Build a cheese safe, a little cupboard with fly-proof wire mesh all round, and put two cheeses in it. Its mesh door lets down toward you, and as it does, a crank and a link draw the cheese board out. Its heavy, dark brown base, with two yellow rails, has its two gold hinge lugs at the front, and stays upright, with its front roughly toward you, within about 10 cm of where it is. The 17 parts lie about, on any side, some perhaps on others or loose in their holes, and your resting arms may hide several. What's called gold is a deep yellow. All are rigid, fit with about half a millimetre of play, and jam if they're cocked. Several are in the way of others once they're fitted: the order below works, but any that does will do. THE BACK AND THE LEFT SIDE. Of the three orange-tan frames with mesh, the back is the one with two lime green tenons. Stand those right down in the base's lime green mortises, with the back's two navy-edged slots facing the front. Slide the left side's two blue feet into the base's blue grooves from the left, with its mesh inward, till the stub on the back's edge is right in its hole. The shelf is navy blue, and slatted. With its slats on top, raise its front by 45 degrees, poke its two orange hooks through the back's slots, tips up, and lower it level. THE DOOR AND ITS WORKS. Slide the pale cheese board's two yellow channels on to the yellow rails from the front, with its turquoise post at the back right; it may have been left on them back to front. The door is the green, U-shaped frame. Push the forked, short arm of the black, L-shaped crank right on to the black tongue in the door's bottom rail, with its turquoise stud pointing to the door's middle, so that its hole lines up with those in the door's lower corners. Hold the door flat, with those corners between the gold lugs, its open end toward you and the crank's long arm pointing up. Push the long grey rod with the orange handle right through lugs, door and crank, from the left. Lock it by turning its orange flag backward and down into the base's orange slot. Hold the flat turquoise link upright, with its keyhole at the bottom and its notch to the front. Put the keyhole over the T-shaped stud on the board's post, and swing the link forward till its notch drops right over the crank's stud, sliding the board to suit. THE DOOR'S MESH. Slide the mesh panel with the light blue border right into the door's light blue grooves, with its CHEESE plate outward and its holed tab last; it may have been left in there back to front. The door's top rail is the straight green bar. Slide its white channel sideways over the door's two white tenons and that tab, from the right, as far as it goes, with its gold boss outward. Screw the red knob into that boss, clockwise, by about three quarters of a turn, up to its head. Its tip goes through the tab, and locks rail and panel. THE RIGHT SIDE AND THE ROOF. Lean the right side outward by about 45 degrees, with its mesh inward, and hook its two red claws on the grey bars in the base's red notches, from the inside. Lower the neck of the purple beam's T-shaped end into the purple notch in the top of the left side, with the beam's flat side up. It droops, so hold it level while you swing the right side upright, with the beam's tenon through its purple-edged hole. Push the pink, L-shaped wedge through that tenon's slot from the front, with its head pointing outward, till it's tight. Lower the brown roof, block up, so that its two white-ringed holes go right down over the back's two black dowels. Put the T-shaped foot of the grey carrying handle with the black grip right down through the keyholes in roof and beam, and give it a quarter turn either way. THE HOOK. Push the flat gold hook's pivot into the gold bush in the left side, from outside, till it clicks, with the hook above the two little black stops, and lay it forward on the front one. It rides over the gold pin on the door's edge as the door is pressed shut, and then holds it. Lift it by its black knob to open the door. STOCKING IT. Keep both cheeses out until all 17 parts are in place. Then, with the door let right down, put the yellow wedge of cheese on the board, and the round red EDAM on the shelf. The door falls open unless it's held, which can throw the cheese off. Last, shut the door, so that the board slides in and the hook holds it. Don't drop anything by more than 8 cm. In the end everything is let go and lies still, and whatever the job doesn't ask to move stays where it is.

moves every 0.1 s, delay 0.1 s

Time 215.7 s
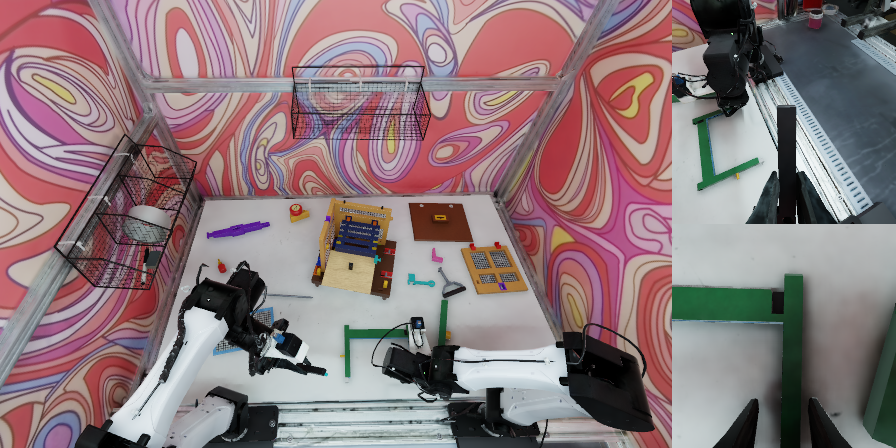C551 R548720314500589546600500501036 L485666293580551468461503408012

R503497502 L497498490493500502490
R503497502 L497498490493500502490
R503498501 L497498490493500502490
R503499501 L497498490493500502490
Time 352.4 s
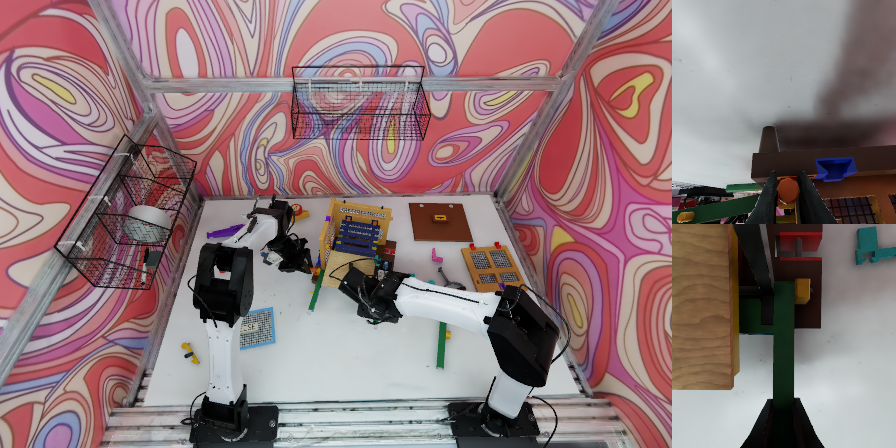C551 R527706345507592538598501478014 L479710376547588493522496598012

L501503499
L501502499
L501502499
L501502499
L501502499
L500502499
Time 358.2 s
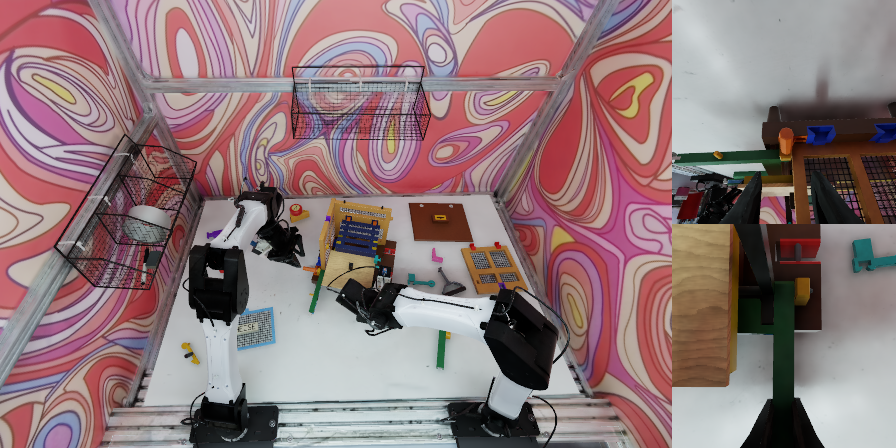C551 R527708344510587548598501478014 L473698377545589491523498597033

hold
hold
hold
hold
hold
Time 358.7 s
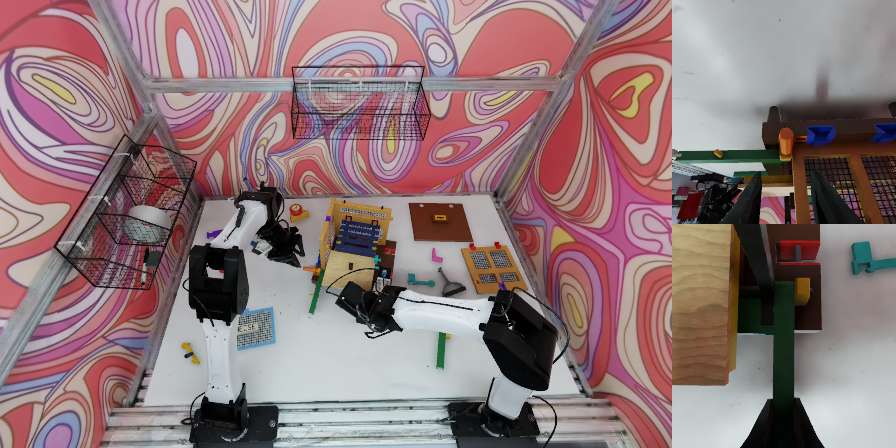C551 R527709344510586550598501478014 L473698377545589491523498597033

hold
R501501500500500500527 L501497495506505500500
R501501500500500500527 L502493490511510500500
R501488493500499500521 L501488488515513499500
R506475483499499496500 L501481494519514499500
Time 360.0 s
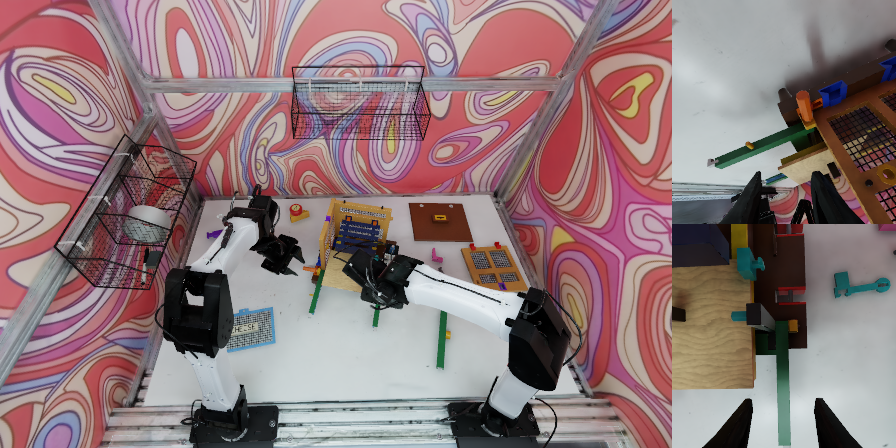C551 R530692351508590542597503474045 L473692367547588505548470583033

R537503516480491490500 L499489498518513503500
R534505514480490492500 L500489498517513503500
R535507516480490495500 L499488498518513504500
R533508517481490497500 L499488498518513504500
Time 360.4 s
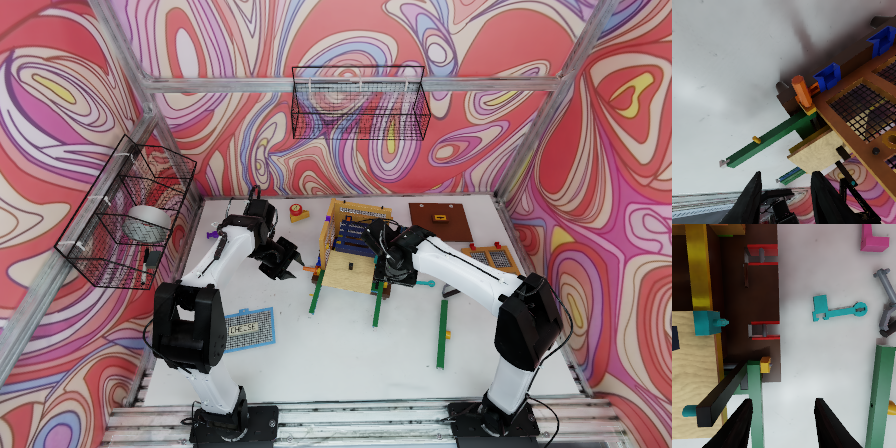C551 R539692362510595529597497476045 L473689364547587511557460572033

R530509515482490498500 L499489497517513504500
R529512514482490500500 L499489498518513504500
R528515513483490501500 L499489498518513504500
R526515512484491502500 L500490498517512504500
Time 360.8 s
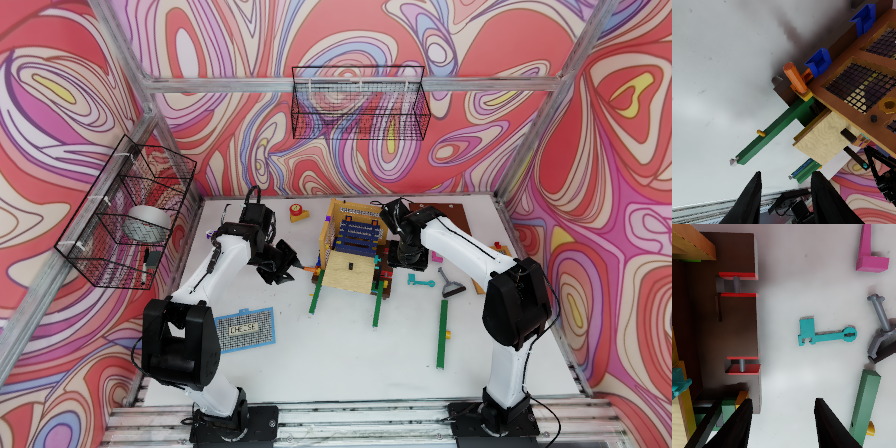C551 R548696372507598517598497479045 L473686360547586517565453560033

R525519511485491503500 L500488499518513504500
R522523510486491504500 L500488499519513504500
R519523508488492504500 L499489499518512505500
R513514501490493503500 L499487497520513505500
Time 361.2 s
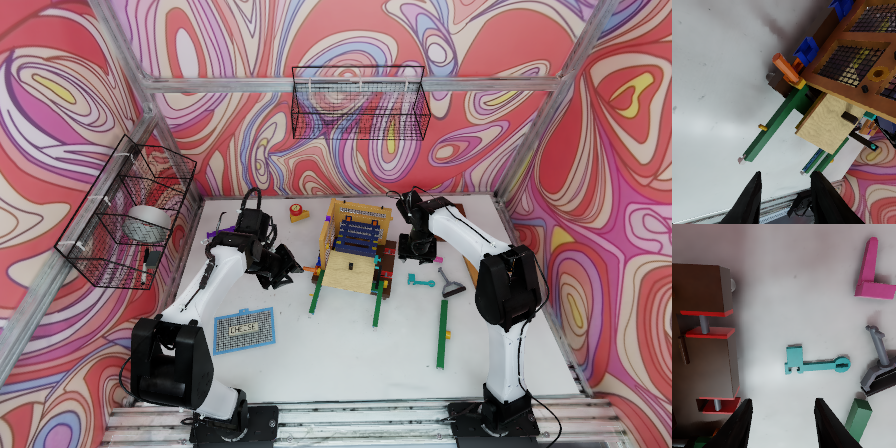C551 R555704380501600507598500482045 L473684357548585523572447545033

R506504496493493501500 L500485497522515506500
R501496493496494500500 L499484495524516506500
R500495492496495499500 L500483495525517507500
R501496491496496499500 L499483496525517507500
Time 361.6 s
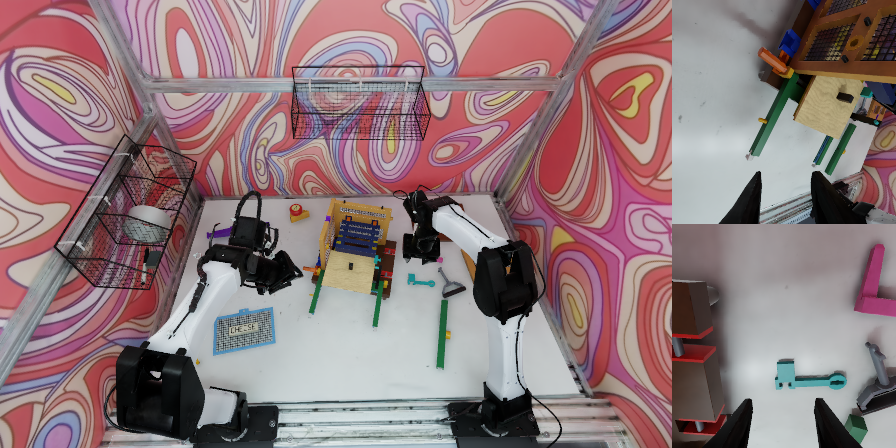C551 R558707382498600504599502484045 L473680351549581531579443523033

R502496491496496498500 L500483496525517508500
R502496490496497498500 L500483496525516508500
R502497491496498498500 L500483496526516508500
R501499493497498499500 L500483496526516508500
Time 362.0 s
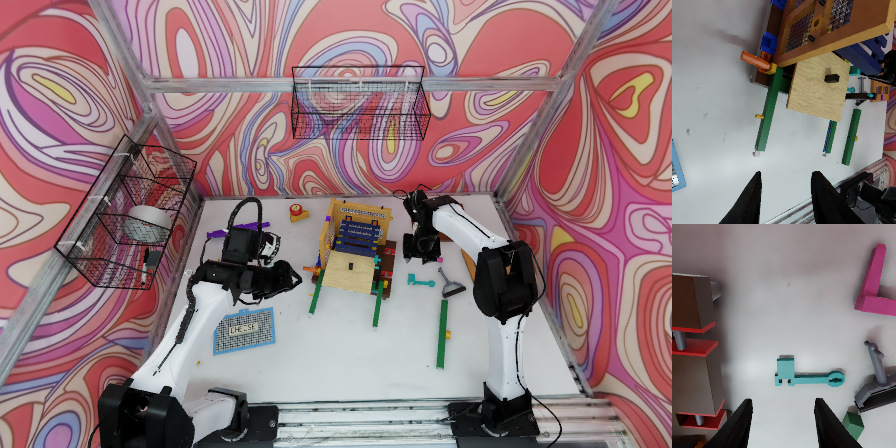C551 R558707381499600503599502486045 L473676347550578538584445502033

R501499496 L499482497526515508500
R501500498 L500482497526515509500
L500481497527515509500
L500481496527514510500
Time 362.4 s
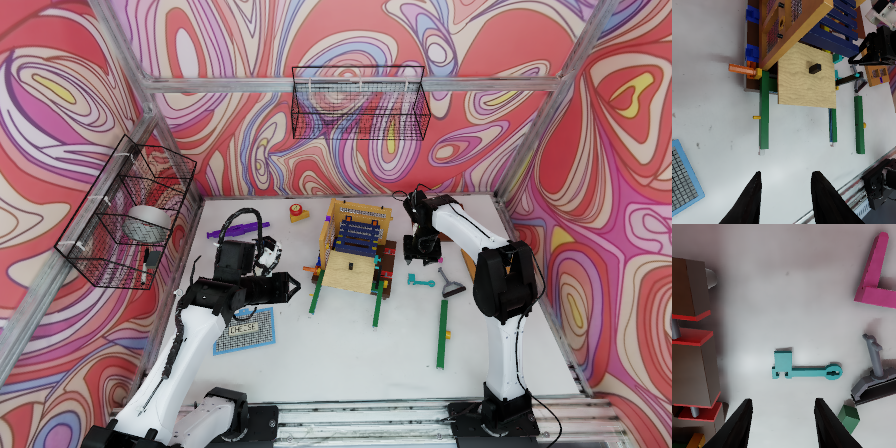C551 R558706380499600500599501488045 L473673342552572546585452478033

L500480496527514510500
L500480497527513510500
L500480497527513510500
L500481498526512510500
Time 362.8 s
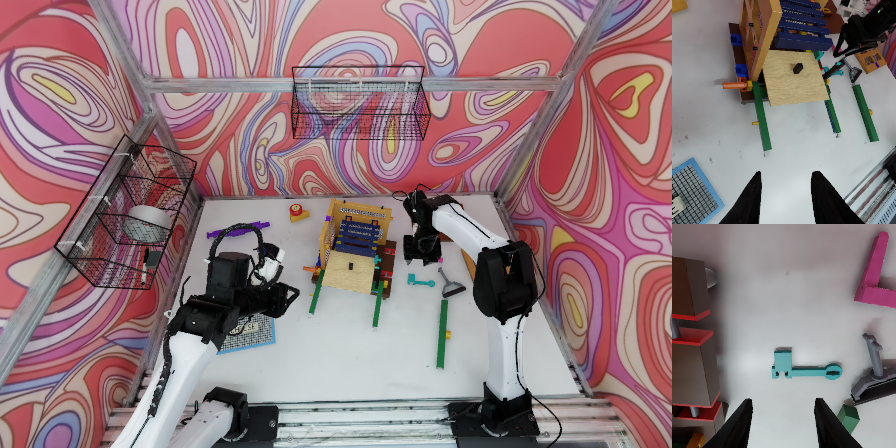C551 R558706380499600500599501488045 L473669337554565553584466457033

L500481499524510509500
L500483501521508508500
L500486505516505506500
L500487505514504505500
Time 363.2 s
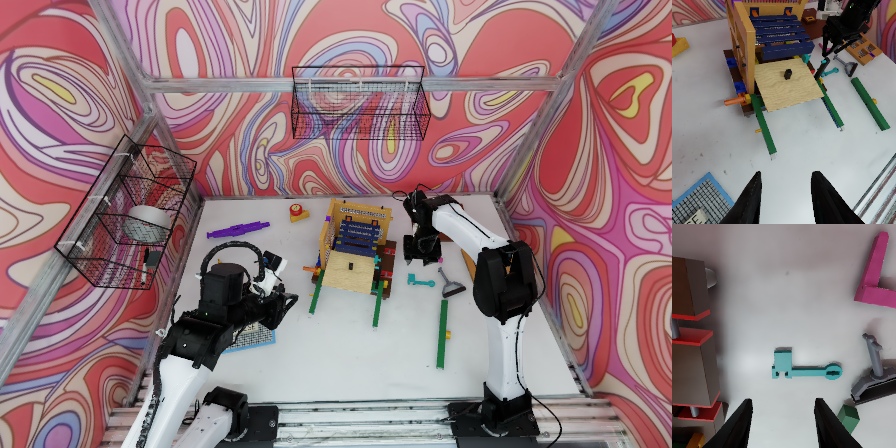C551 R558706380499600500599501488045 L473665333555559559580481444033

L500486505514504505500
L500486503515505505500
L500485503516505505500
L500486504514504504500
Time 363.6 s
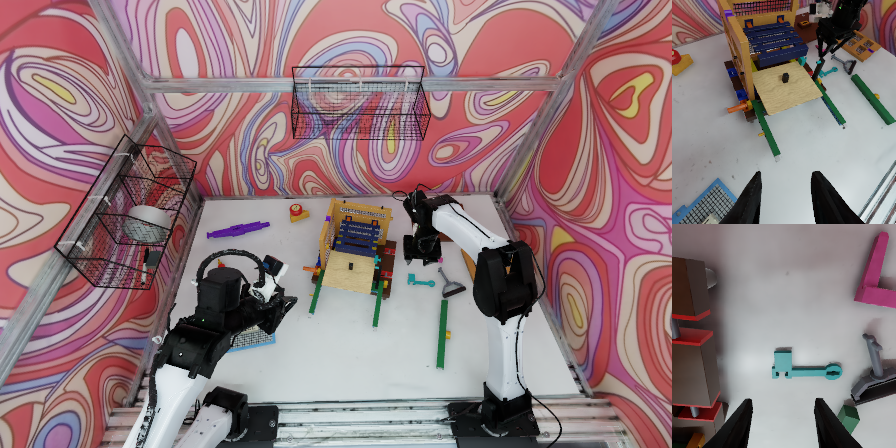C551 R558706380499600500599501488045 L472664332556556561578489439033

L501487506512502503500
L501490508509501502500
L501490508508500501500
L500490509507499501500
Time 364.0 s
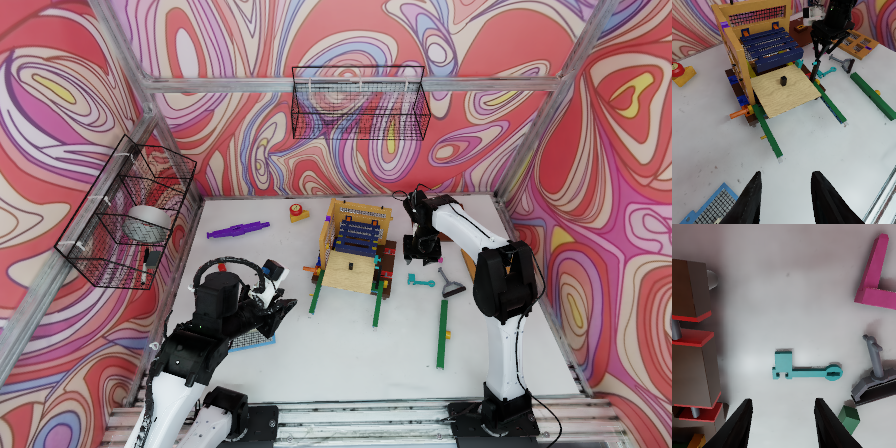C551 R558706380499600501599501488045 L473663331557554562576494436033

L500489509507499501500
L500491508506500500500
L500493506504500500500
L500495503
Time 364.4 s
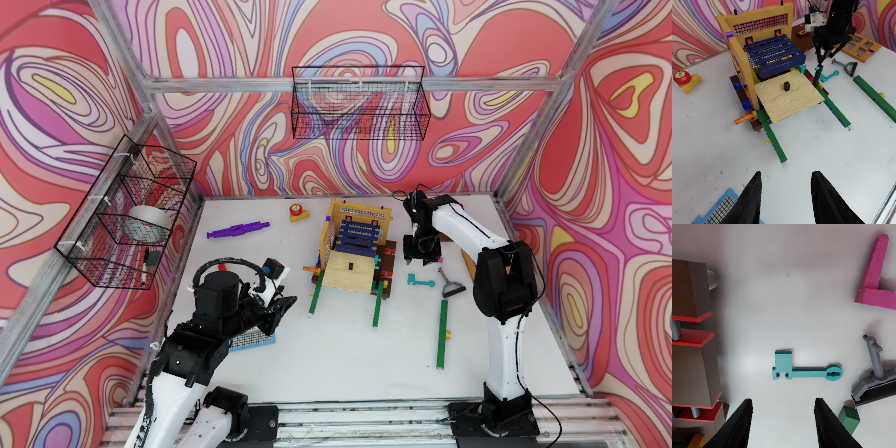C551 R558706380499600501599501488045 L473661332556552565576498435033

L501497501
hold
hold
hold
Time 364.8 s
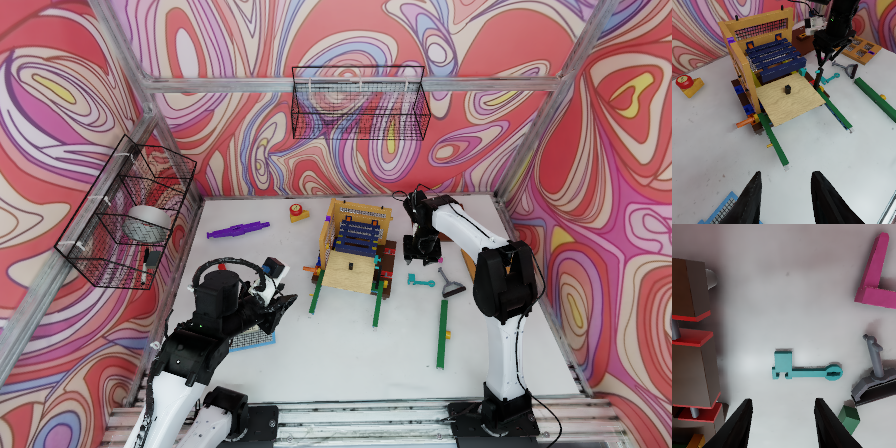C551 R558706380499600500599501488045 L473661333556551565576499435033

L500498500
L500497500
R499513499 L500498500
R497523498
R497528498
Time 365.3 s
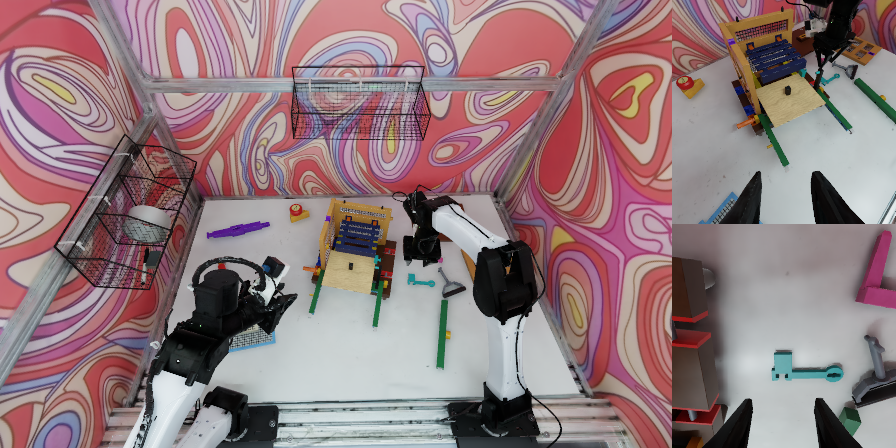C551 R559710379500600499599500488045 L473660333556551565576499435033

R495519502
R494517505
R495517505
R496519503
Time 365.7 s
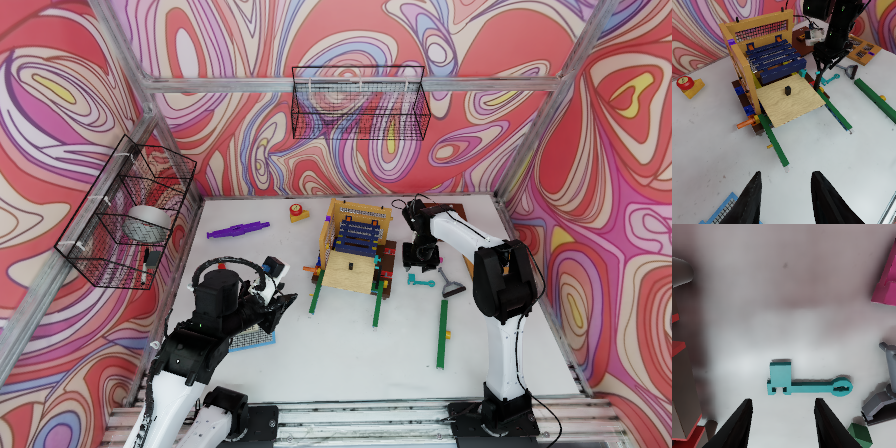C551 R559714379499600501599501488045 L473660333556551565576499435033

R496519502
R497519502
R497516501
R497516500
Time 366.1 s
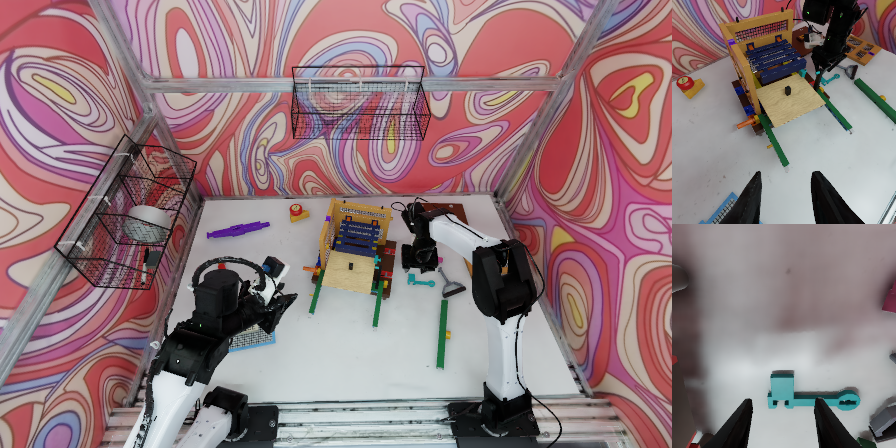C551 R558717379499600502599501488045 L473660333556551565576499435033

R497516499
R498518499
R498518498497500499500
R498515499
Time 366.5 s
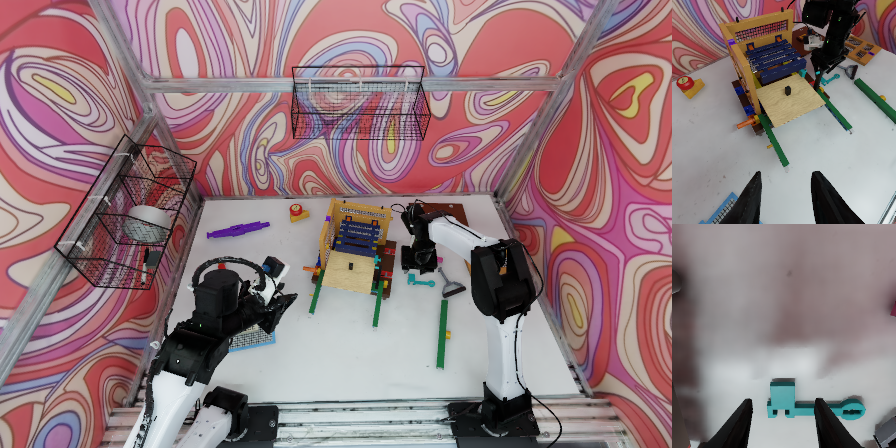C551 R558719379499600502599501488045 L473660333556551565576499435033

R498512499
R497509499
R497508499
R497508499
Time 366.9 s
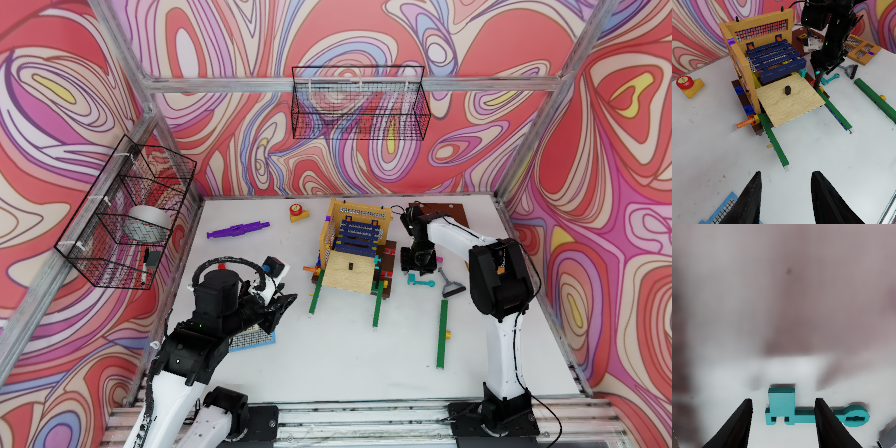C551 R558721379499600501599501488045 L473660333556551565576499435033

R498507500
R498504500
hold
R499498502
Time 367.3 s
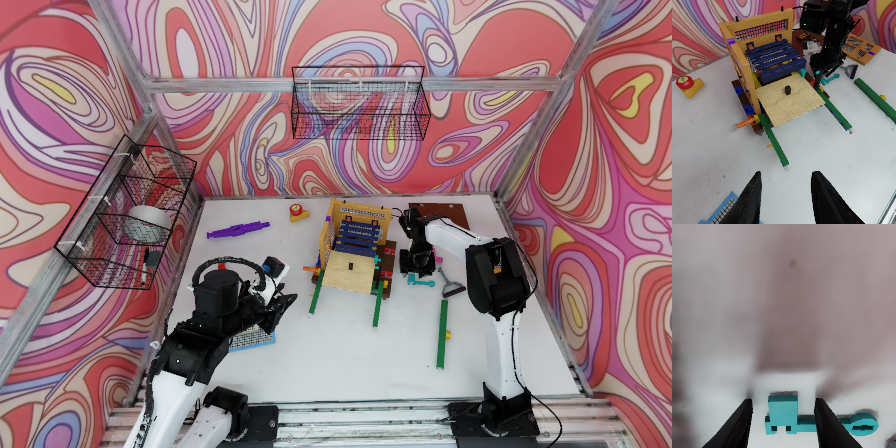C551 R558723379500600499599500488045 L473660333556551565576499435033

R499498502
R500498502
R500499502
hold
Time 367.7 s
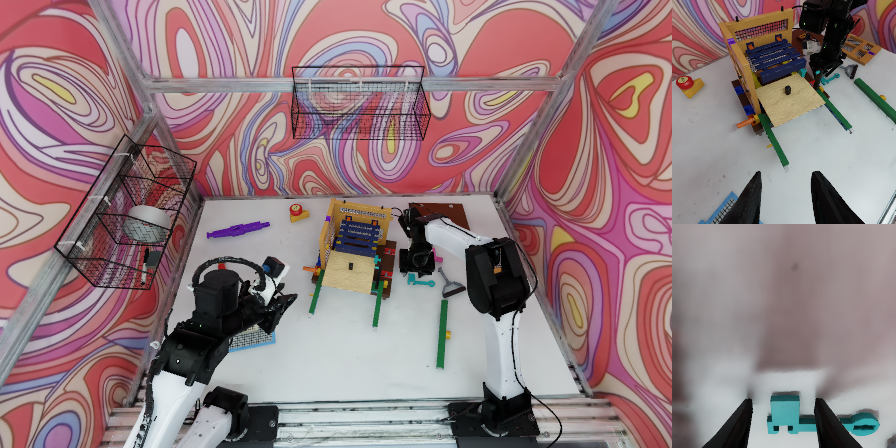C551 R558722379500600500599500488045 L473660333556551565576499435033

hold
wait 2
R501500499500500500460
R500500499500500500460
R500500499500500500477
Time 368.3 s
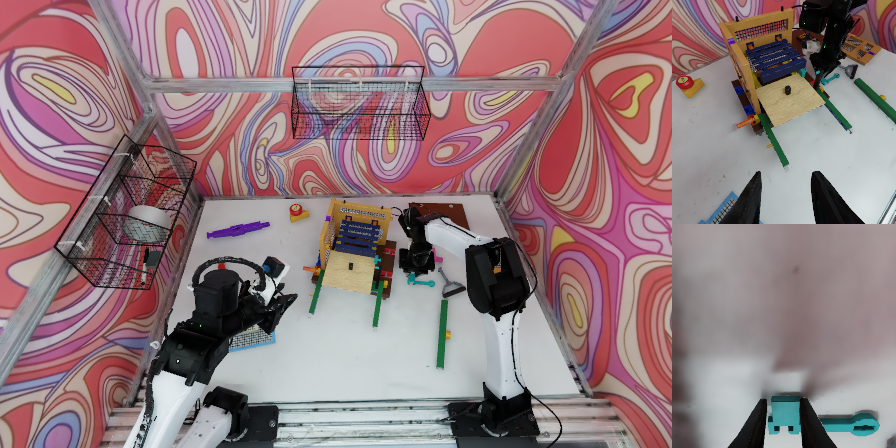C551 R557722379499600500599501488019 L473660333556551565576499435033

R500500499500500500482
R501500500500500500482
R501500499500500500482
R500496499
R500492500
R501483499
R501474499
R501464500
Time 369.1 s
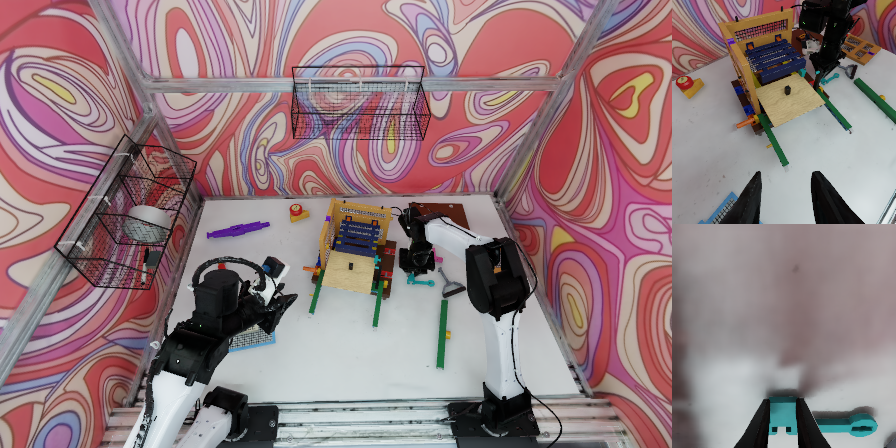C551 R557722379500600500599500488019 L473660333556551565576499435033

R501456499
R501462498
R502471496
R502480495
